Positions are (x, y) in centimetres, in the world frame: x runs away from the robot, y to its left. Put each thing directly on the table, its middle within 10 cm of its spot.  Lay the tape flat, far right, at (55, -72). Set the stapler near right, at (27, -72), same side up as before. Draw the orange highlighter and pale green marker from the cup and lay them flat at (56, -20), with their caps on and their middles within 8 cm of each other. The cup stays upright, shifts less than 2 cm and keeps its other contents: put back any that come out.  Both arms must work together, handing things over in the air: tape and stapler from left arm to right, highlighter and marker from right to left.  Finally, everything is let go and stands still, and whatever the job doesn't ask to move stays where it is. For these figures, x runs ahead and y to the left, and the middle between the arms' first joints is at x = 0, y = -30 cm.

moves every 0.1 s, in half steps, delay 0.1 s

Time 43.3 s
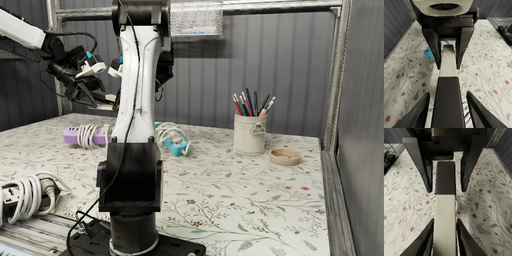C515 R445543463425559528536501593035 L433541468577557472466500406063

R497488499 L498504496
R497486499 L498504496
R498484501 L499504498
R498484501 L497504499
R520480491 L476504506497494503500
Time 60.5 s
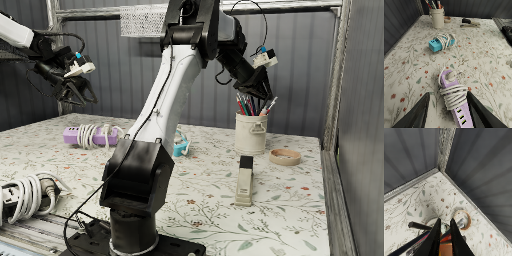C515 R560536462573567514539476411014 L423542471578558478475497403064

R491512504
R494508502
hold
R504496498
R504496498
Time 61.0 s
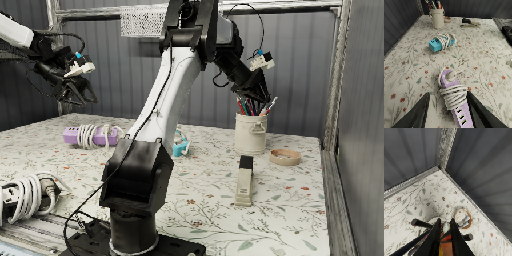C515 R558537463573567512539474412014 L423542471578558478475497403064

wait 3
R501504497498500501500
R501510497
R499516498496500502500
R499522498494500502500
R500526496493500503500
R500528496493500503500
R500524496494500502500
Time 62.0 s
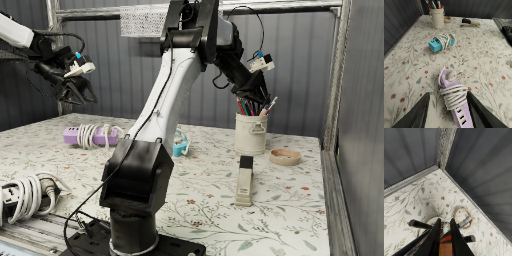C515 R558540462572568511539472412014 L423542471578558478475497403064

R499514498
R499512498
R499512498
R501510497
R501512497
R501512497
R499510498
R499510498
R499508498
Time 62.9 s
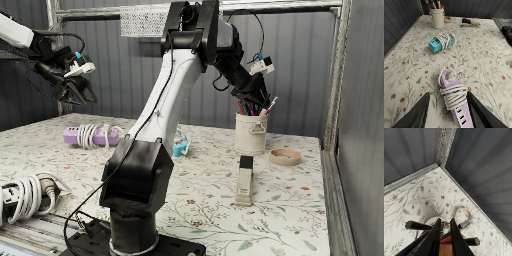C515 R558541462572568510539472412014 L423542471578558478475497403064

R499508498
R500504500498500501495
R500502500501500502495
R501498502501500502494
R499494503503500501495
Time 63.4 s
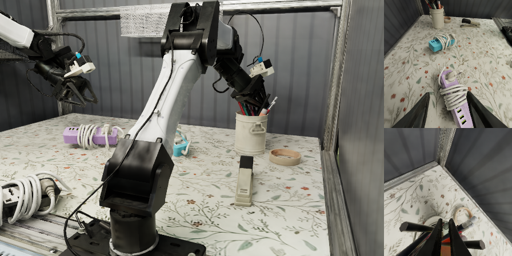C515 R558542462572569509539471413009 L423542471578558478475497403064

R499494503503500501495
R499494503502500499495
R499494503502500499495
R499494503502500499505
R500494500
R500496500
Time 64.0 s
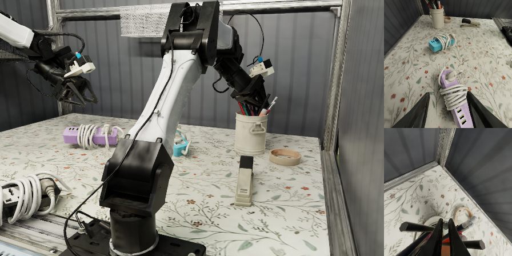C515 R558542462572569509539471413008 L423542471578558478475497403064

R500496500
R500496500
R500496500
R500496500
R500496500
R500496500
R500496500
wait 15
R501490502 L510498502498498496481
R502482504502498499500 L519496505499498494481
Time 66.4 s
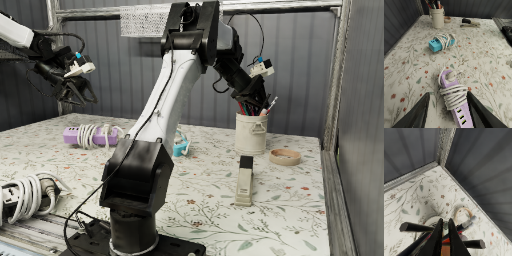C515 R558542462572569509539471412008 L423541471578558478475497403056

R502464510505496496500 L536494508498496490489
R505448517508496494500 L549494512496494486500
R508426523511494491500 L558494512494492485500
R509412527513492490500 L564496512491492484500
R508414523511490489500 L565498514491492484500
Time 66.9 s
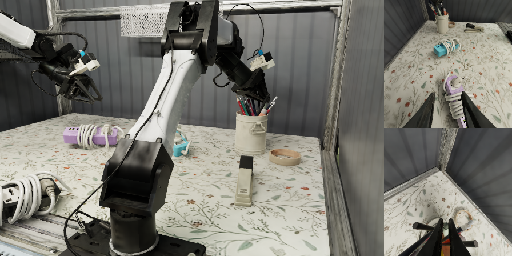C515 R559534465574566515539475411008 L429539474583553482479499402046

R506416519509490490500 L564498516491492484500
R502416514508490488500 L564494518492492482500
R499410513510488487500 L567490519494492481500
R495412509512488486500 L567486519494492481500
R492396508514488483500 L565486520497492482500
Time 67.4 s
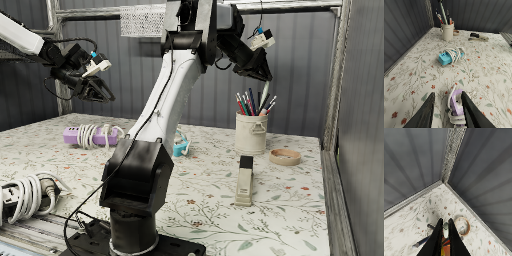C515 R560520467577560522542478412008 L440539476587546484484496401046

R493404509515490485500 L550488515496494485500
R474410505519490489500 L550488515498494486500
R457420501520490496500 L553488517497494484500
R460442502516492497500 L545492513499496487500
R442458507518494507500 L545494513497494488500
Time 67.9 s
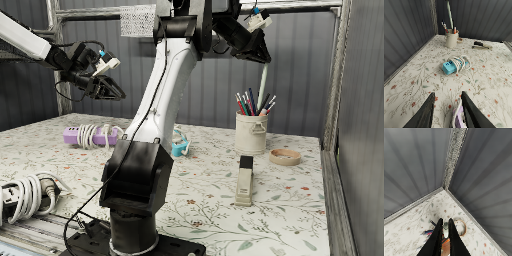C515 R556505466579554530545483413008 L448538479591539487488495401046

R428482509519496520500 L546492515497494488500
R425504508515496526500 L544492516499494487500
R413514505514496533500 L548494516499494487500
R407512501516498537500 L548496516499492487500
R412508498516498537500 L546496517500492489500
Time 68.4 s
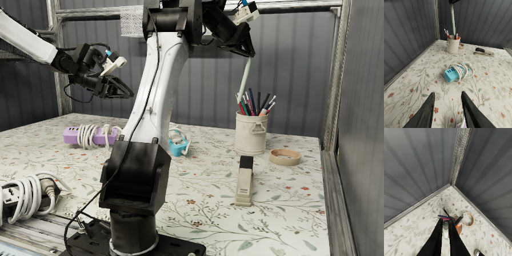C515 R543505467571560536547496412008 L454536480593533487489493401046

R408510504517500539500 L547494519502490488500
R406516510517500540500 L550492520502490488500
R416516512516500537500 L546494522502490488500
R415524519515500539500 L548496521499490487500
R413526524515500541500 L548496521499488487500
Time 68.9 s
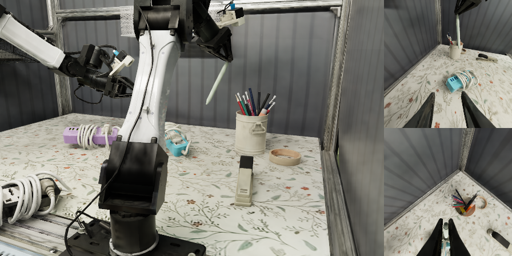C515 R527509468557571541546513412008 L461535482595528489491492401046

R422524527517500539500 L545496520500488489500
R420538536515500539500 L540494518502490488500
R420550543513498540500 L536494517502490488500
R425554543510498539500 L531494517502490490500
R425564549508498538500 L526498515501492493500
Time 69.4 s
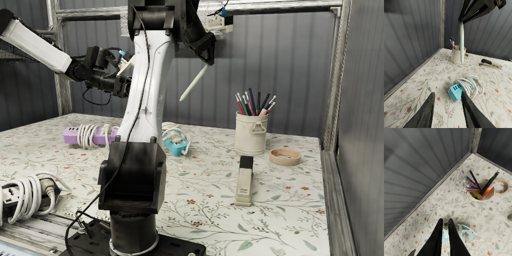C515 R514511472542577548540532414008 L467534484597523492494491401046

R431568551507498536500 L520500511502494495500
R438572553505498533500 L515502509503494497500
R445566550506498530500 L512504508503494497500
R456556540503498523500 L511506506503494497500
R464550537502496519500 L511506506503496497500
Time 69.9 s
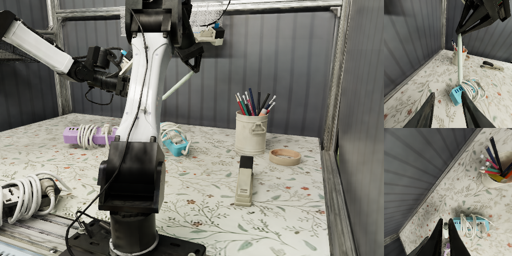C515 R504517477529580552533543416008 L468534485597522494496491401046

R467548536503496516500 L511506504
R468546533502496514500 L506506504
R470546530501496513500 L502500504
R470540530501496513500 L501494502
R471542530501496513500 L501494502
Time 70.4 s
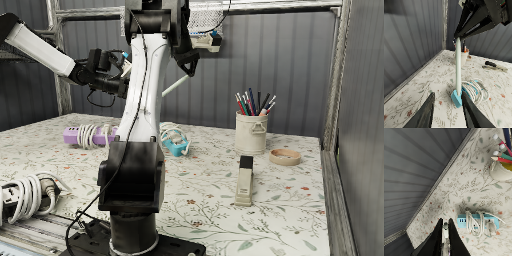C515 R501519479524581554530547417008 L469535485598521495497491400045

R471542530499496513500 L500496500
R474544526498496510500
R479542522497496508500
R483536520498496505500
R485534520498496505500
